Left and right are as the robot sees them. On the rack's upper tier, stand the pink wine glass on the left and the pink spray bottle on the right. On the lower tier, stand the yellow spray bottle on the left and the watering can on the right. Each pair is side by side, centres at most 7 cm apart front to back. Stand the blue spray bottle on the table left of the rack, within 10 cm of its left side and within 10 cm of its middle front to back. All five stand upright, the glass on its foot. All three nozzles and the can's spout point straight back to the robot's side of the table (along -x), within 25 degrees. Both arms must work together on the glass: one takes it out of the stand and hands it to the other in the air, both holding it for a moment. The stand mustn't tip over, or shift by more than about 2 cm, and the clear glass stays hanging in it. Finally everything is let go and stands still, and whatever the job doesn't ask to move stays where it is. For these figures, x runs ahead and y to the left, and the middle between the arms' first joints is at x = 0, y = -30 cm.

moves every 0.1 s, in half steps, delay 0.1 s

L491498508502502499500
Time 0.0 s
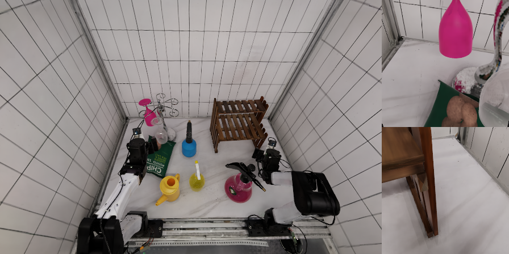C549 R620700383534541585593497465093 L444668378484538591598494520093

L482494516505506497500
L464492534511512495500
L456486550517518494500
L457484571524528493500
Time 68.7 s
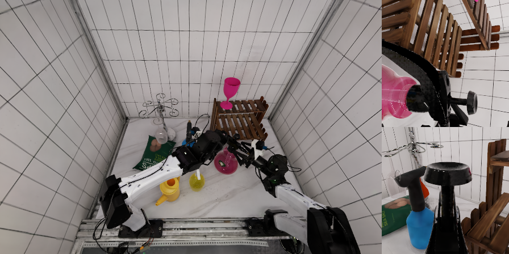C549 R565664365429498571570508570075 L539646361554545571545413521093

hold
hold
hold
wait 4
R499502498497498499460
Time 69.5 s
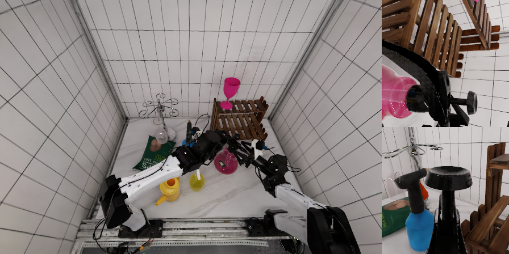C549 R565663366430497571571507570075 L539646361554545571545413521093

R499502498497498499460
R499502498499498498460
R499502498500500500464
R500500500500500500474
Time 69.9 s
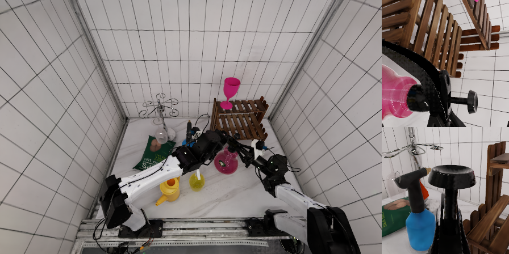C549 R565664366430498571571507570026 L539646361554545571545413521093

R502500499500500500476
R502500499500500500476
R500500500500500500476
R500490500
R502478499
R500464500
R500450500
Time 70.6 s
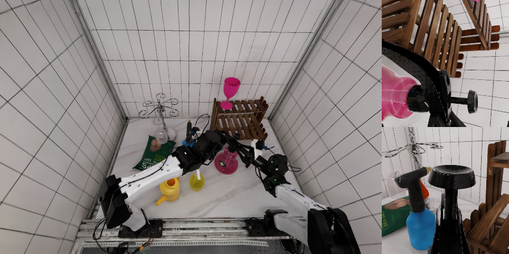C549 R565663365429499571571509570026 L539646361554545571545413521093

R500444500
R500442500507500500490
R500458500507500500490
R500468500507500500490
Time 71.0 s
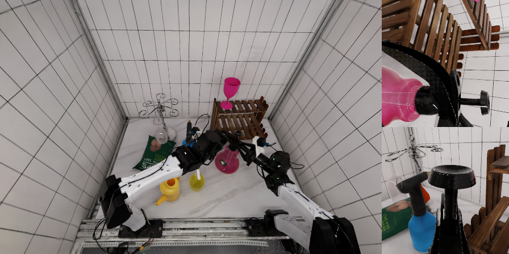C549 R565659366430501571571510570026 L539646361554545571545413521093

R500474500507500500490
R500470500510500501490
R500466500513500502490
R500462500515500502490
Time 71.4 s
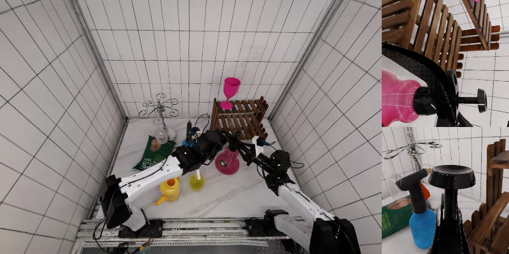C549 R565660366430503571571512570026 L539646361554545571545413521093

R500464500514500501490
R501470497513500502490
R501478497510500501490
R500490500
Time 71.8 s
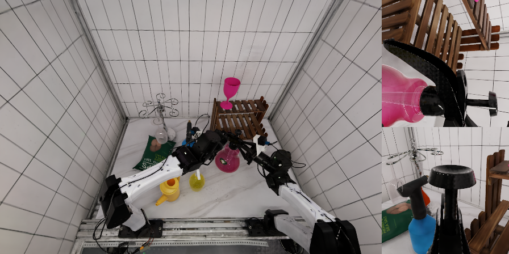C549 R565656366430499571571508570026 L539646361554545571545413521093

hold
hold
R501506502
R501508502
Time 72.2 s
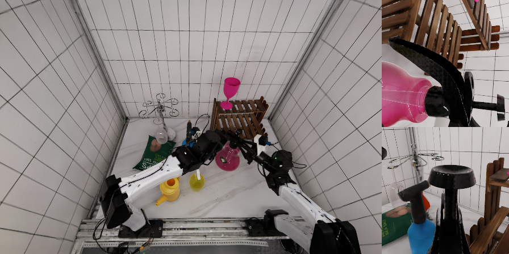C549 R565654365430497571571507570026 L539646362554545571545413521093

R501508502
R500508500
R500506500
R500504500
R500504500
R500504500
R500504500
R500504500
R500504500
R500504500
R500504500
R503490501
R505474501497502499490
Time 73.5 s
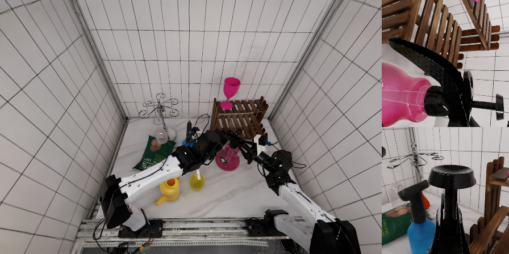C549 R565655366430497571571507570025 L539646362554545571545413521093

R509444504495506499490
R512416504496508498490
R522390510493514497490
R531386516488518496490
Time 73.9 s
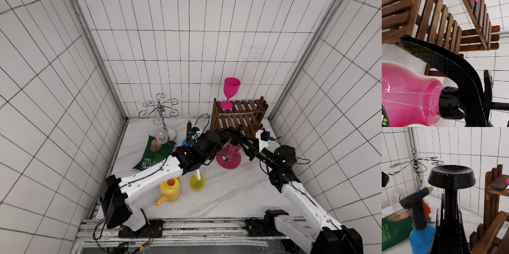C549 R565645366430498571571508570025 L539646362554545571545413521093

R543390532484526493490
R552396543483530492490
R560410564484534489490
R569420578484538489490
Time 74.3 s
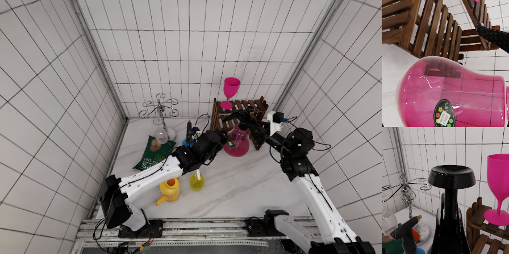C549 R571620371438499578578506562025 L539646362554545571545413521093

R571426586487540489490
R574424586488540488490
R571424586491538489490
R568424585494536490490
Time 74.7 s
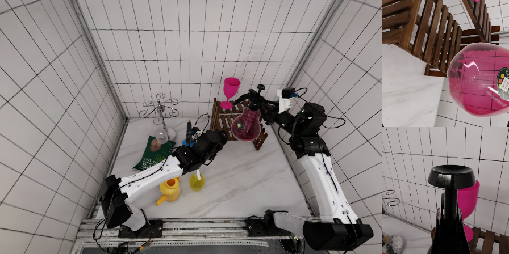C549 R580604385453504588588504547025 L539646362554545571545413521093

R558436584493534493490
R549444585494532494490
R544454583496530498490
R539460584499530498490
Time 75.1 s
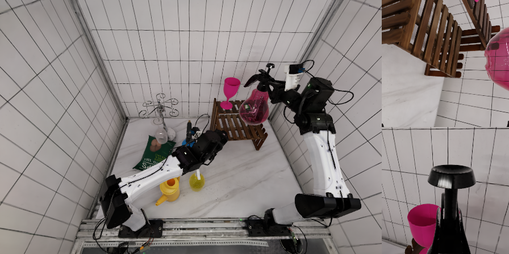C549 R588590400467505594594501533025 L539646362554545571545413521093

R538468582501530502490
R538472582505530504490
R534488582507530507490
R533500585511530510490
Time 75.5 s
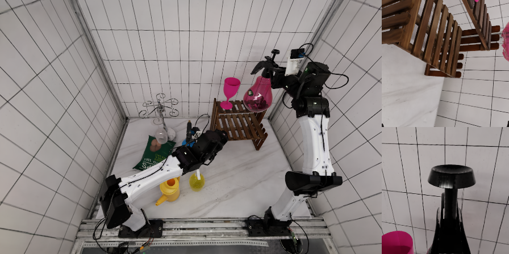C549 R594583414480502598598500520025 L539646362554545571545413521093

R532514579508528514490
R532514572511528514490
R525506545512522512490
R517498525513518511490
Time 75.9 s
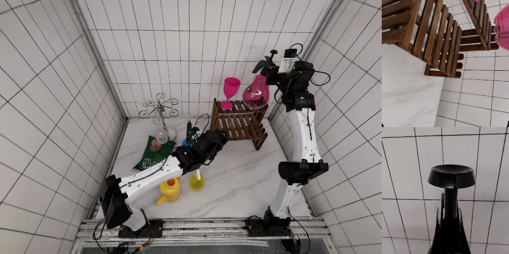C549 R598590428492503600600504507025 L539646362554545571545413521093

R509490506514512508490
R503486498513508506490
R501470483515504505490
R501472478514502503490
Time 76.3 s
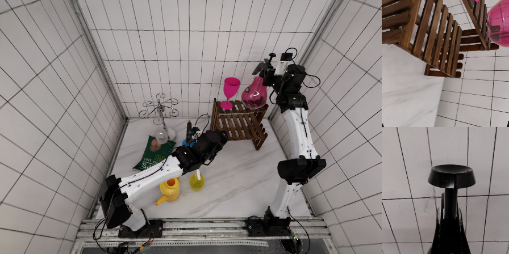C549 R600595432498503600600506502025 L539646362554545571545413521093

R499478479512502504490
R498484482511502503490
R498488485509502504490
R499496487508502502490
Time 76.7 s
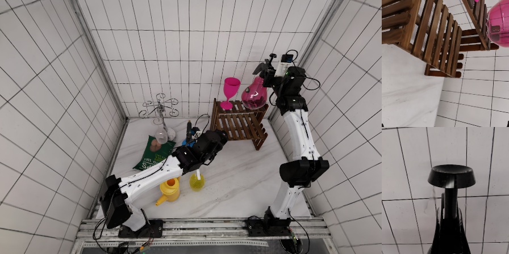C549 R600596431498501600600507502025 L539646362554545571545413521093

R498500489507502503490
R499506491
R499506494
R499504494
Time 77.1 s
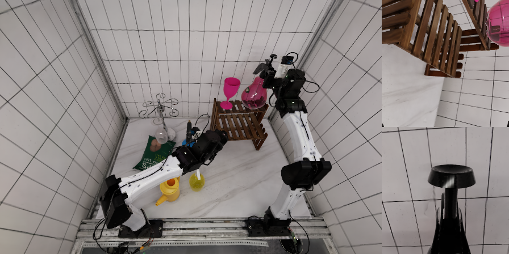C549 R600596430498498600600507502025 L539646362554545571545413521093

R499504494
R499504494
R499504494
R499504494
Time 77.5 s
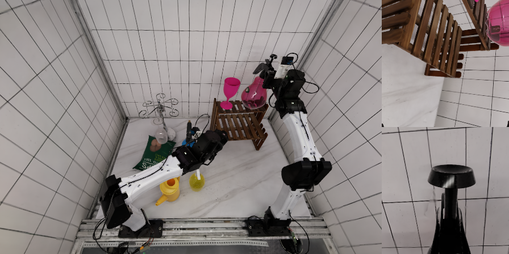C549 R600596430498497600600507502025 L539646362554545571545413521093

R497504495
R498504497
R496504498
R497504499
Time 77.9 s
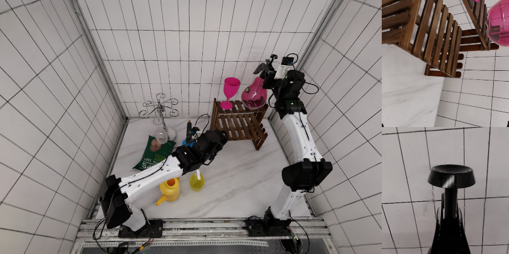C549 R600596430500496600600507501025 L539646362554545571545413521093

R497504499
R497504499
R497504499
R497504499
R497502499
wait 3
R500502500497500499540
R500504500497500499540
R500502500499500498540
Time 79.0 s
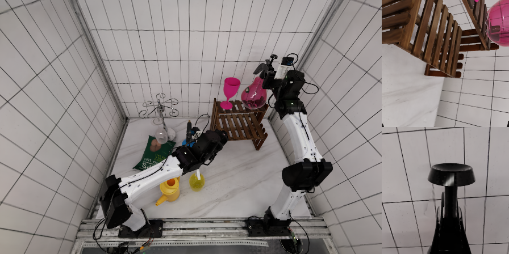C549 R600597429499498600600508501048 L539646362554545571545413521093

R503494501502500499512
R503492501503500498507
R503492501
R503492501
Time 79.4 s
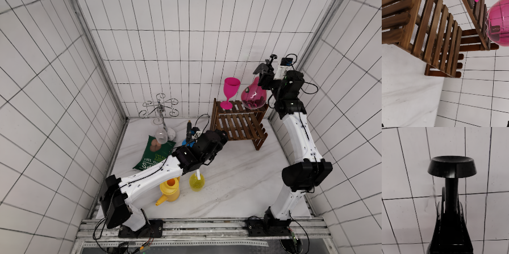C549 R600598429499499600600508501074 L539646362554545571545413521093

R503492501
R503492501
R503492501
R503494501
R501496502
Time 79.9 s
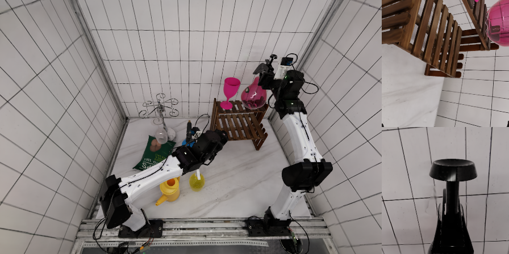C549 R600597429499498600600508501074 L539646362554545571545413521093

hold
hold
R501492483 L488506491500506507483
R503484463501502502500 L474514481499510514483
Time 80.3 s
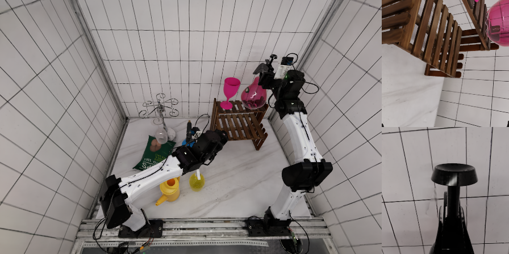C549 R599596429499497600600508502074 L539646362554545571545413521089

R504474437 L451528458498520527491
R504468415 L429534441497528537500
R506472421 L405540422496538547500
R506490440 L396552411494544555500
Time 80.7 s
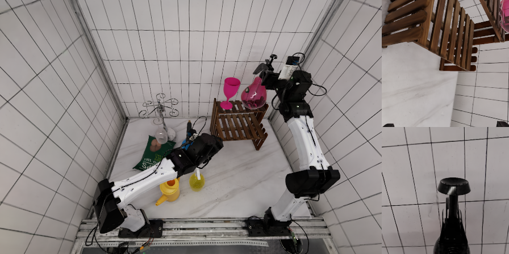C549 R600589420499493600600508502074 L532650356554551567556419517077

R503518475489502502500 L387570400491550562500
R504542500484502500500 L384582395490552565500
R504552514482502502500 L379590391489554566500
R504550514484500500500 L376590388489556566500
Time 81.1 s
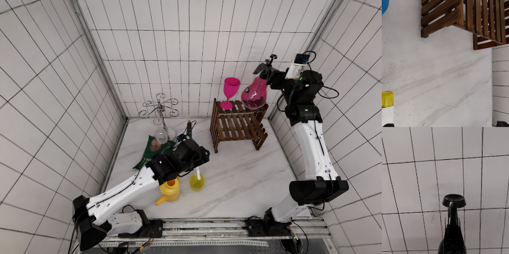C549 R600583413499490599600508502074 L515656344551566556577436505077

R504546514487500501500 L376588388489556566500
R503544512487502501500 L373588388487556564500
R504534510488502500500 L373590388486556565500
R505518504494502501500 L369590390485556563500
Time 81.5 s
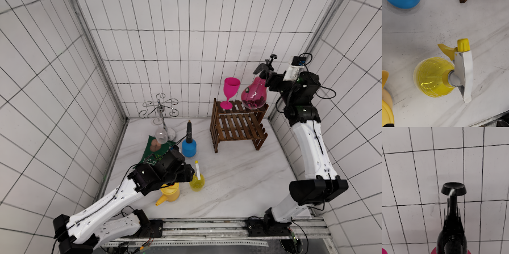C549 R600588414499494600600508502074 L497667329542580543591461485077

R504508502 L377590395485554560500
R502504503 L383588400483552557500
L400580413484546550500
L412572429485540544500
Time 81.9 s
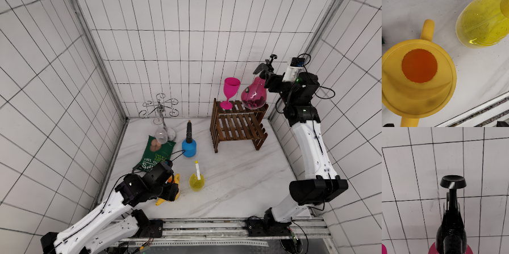C549 R600589414499496600600508502075 L480679316528590532592484464077

L432558446487532536500
L443546457490526530500
L461526470494516520500
L471514480494510513500
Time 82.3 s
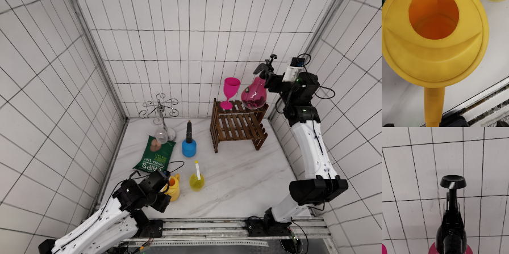C549 R600589414499496600600508502075 L472687309519595525587496451077

L479508485496506509500
L483508487495504508500
L484508486495502508500
L484508486494500506500
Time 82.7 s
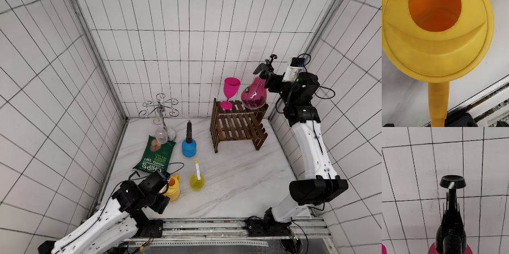C549 R600589414499496600600508501075 L471688309517595524586498448077

L487506487496500505500
L492504491
L495502496
hold
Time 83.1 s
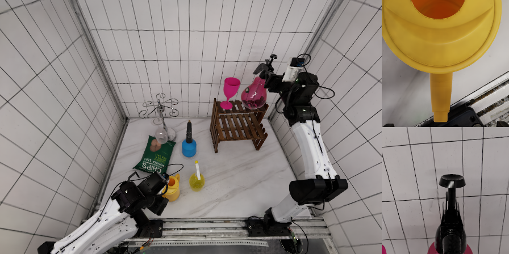C549 R600590414499497600600508501075 L469689307515596523585499448077

hold
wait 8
L499514505
L499528510498502501500
L502544515
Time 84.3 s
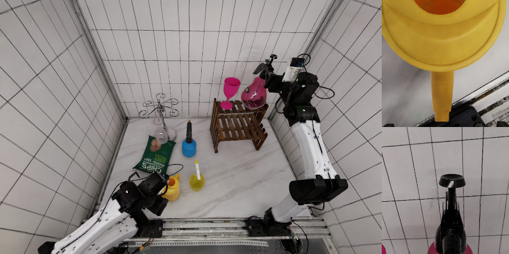C549 R600590414499497600600508501075 L469690307513597522586500449077

L510544517
L515534517504504495500
L518526517504504495500
L519522516505502492500
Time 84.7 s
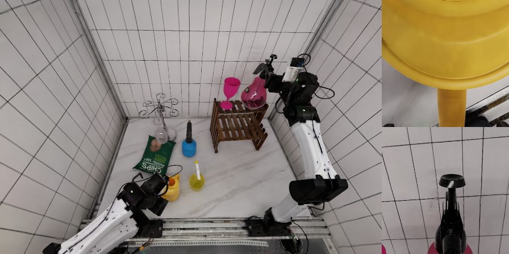C549 R600590414499497600600508501075 L467698308511597521586502448077

L518522515503502493500
L516520514501500495500
L515512512
L513512511
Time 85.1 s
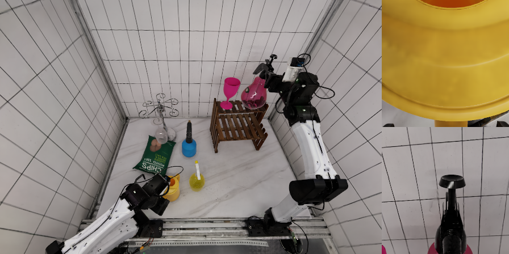C549 R600590414499497600600508501075 L468702310511597522585502448077

L512514509
L512516509
L511512507
L511506507
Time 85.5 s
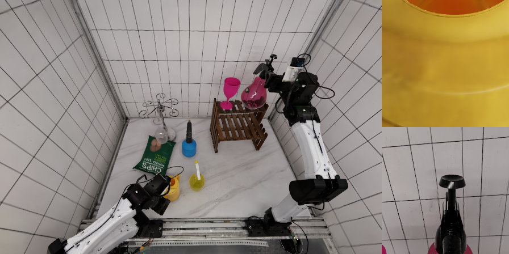C549 R600590414499497600600508501075 L469704311511597522585502448077

L510500505
L509500504
L508500502
L507500503
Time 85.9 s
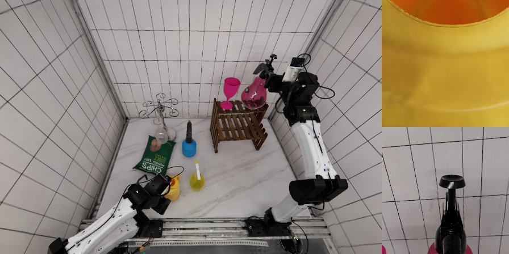C549 R600590414499496600600508501075 L469705311512597523585502448077

L505500501
L505500501
hold
hold
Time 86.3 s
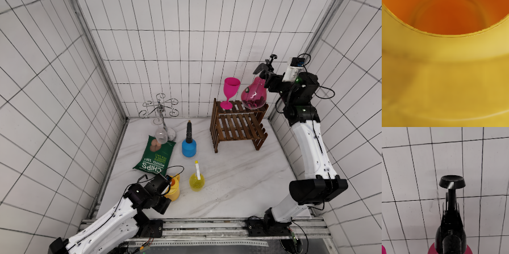C549 R600589414499496600600508501075 L470705312513597523586501448077

hold
hold
hold
L500498500500500500460
L499500498500500500460
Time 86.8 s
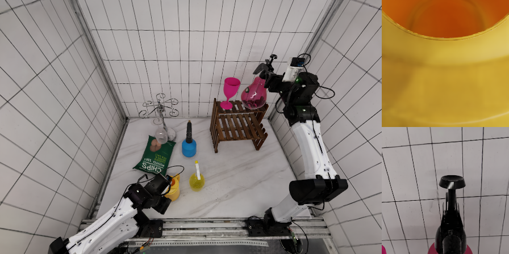C549 R600589414499496600600508501075 L470705312513597522585500448067

L499500498500502500460
L499500498500500500463
L500498500500500500473
L500500500500500500476
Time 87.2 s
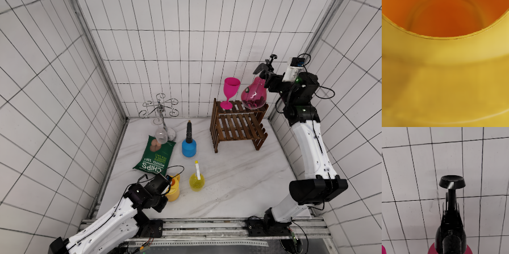C549 R600589414499496600600508501075 L470705312514597522585500448025

L500498500500500500476
L500500500500500500476
L500486500
L500474500
L500460500
L501448502
L501452502
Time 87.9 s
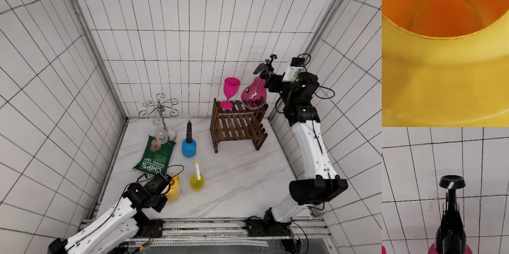C549 R600589414499496600600508501075 L470702311513597522585500448025

L500460500
L499476498
L499484498
L500488500
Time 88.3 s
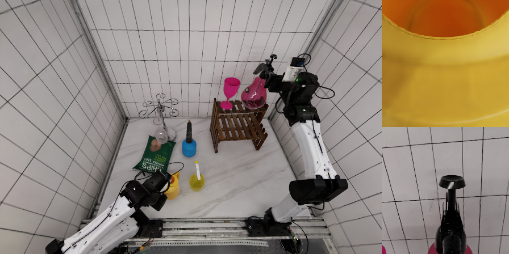C549 R600589414499496600600508501075 L470697311513597522585500448025

L502488503
L503488505
L503488505
L503490505
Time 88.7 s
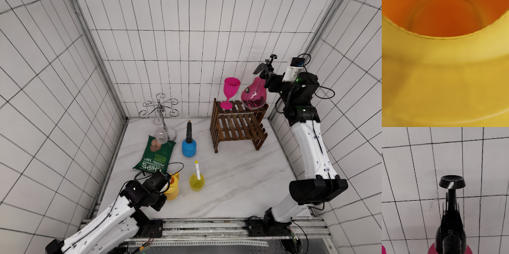C549 R600589414499496600600508501075 L470697311513597521585500448025

L502494503
hold
hold
hold
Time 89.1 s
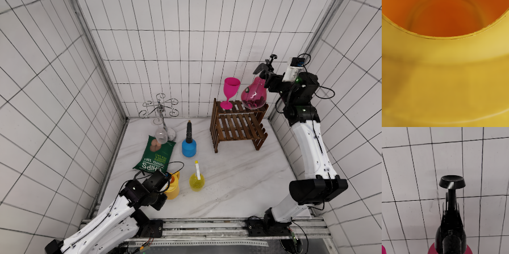C549 R600589414499496600600508501075 L470696311514597522585500448025

hold
L506490491500502500490
L513478483497504499490
L524460467496508500490
L528450454494506501490
L533442440492506502490
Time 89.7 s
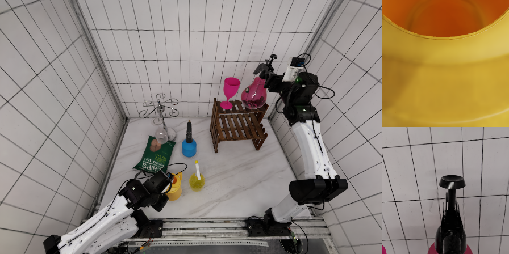C549 R600589414499496600600508501075 L474691308517597520582498442025

L530438435491500505490
L530442437491496505490
L531446443494492506490
L538458458497488507490
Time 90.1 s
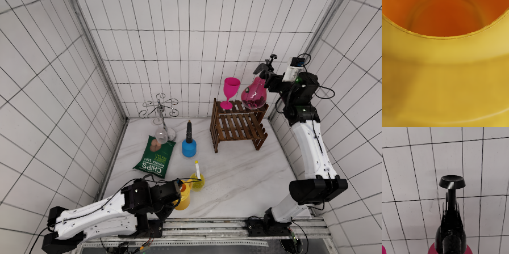C549 R600589414499496600600508501075 L483680297520597513574494433025

L548464468500486507490
L567476487503482505490
L582482497507482503490
L602492513510482501490
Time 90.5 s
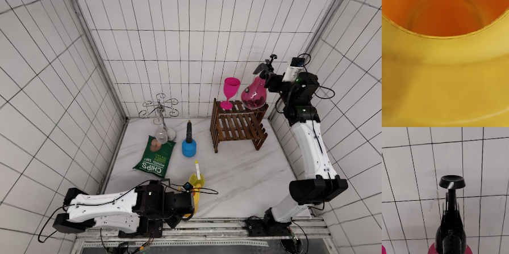C549 R600589414499496600600508501075 L493674291516598510575495434025

L620498523511482498490
L627502542511480495490
L629508557513480494490
L622514580511478495490
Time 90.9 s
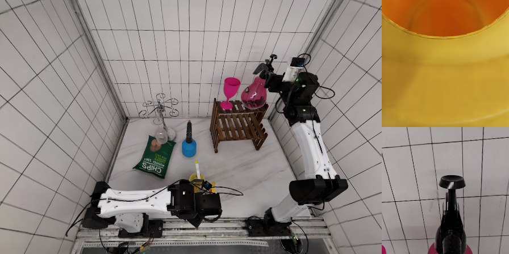C549 R600589414499496600600508501075 L512674293512599512580498440025

L615520596511478495490
L606524611511478495490
L598528618511480495490
L591532625511480498490
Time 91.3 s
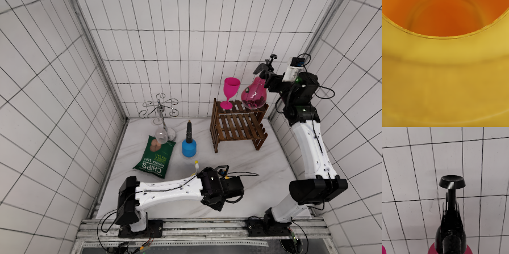C549 R600589414499496600600508501075 L531678308511598516587498451025

L584534629509480499490
L574540628509482499490
L563546626509482499490
L551546610508482502490
